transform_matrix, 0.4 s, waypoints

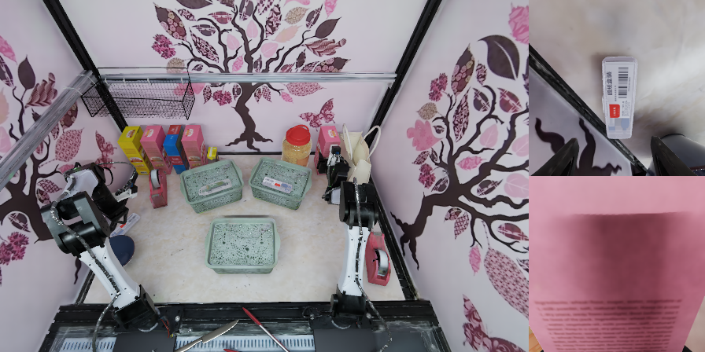R 631 -358 121, 100 3 1, 3 -100 1, 60. L 341 510 76, -7 5 -100, -52 -85 -1, 66. Camera -128 -59 891, 64 -1 -77, -1 -100 0
right matrix: -0.009 0.033 0.999 0.631 0.007 -0.999 0.033 -0.358 1.000 0.007 0.009 0.121; gripper: 0.060
left matrix: 0.851 -0.521 -0.065 0.341 -0.519 -0.853 0.049 0.510 -0.081 -0.008 -0.997 0.076; gripper: 0.066

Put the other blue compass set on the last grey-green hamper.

right matrix: -0.003 0.027 1.000 0.615 0.002 -1.000 0.027 -0.353 1.000 0.002 0.003 0.165; gripper: 0.020
left matrix: 0.844 -0.532 -0.065 0.344 -0.530 -0.847 0.045 0.513 -0.080 -0.004 -0.997 0.032
